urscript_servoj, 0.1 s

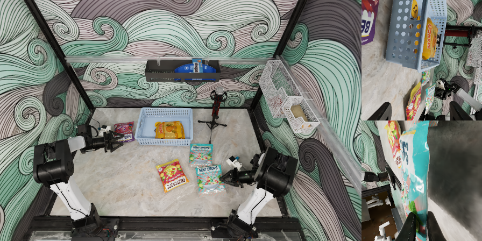R joints -32 108 48 -70 -51 -48, 202 -276 65, 5 88 -48, -2 -47 -88, 12. L joints 16 111 63 -19 69 -24, 401 259 113, 39 -86 -33, 15 -29 94, 62. Camera -118 -74 912, 64 1 -77, 1 -100 0
servoj([-0.5546, 1.8920, 0.8341, -1.2238, -0.8961, -0.8432]) # right
rq_move(220) # right
servoj([0.2796, 1.9395, 1.0944, -0.3401, 1.2066, -0.4269]) # left
rq_move(80) # left

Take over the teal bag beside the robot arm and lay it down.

servoj([-0.4113, 1.7155, 0.7646, -1.1135, -1.0506, -0.5211]) # right
rq_move(255) # right
servoj([0.2214, 1.8166, 0.9234, -0.0823, 1.1981, -0.6185]) # left
rq_move(76) # left
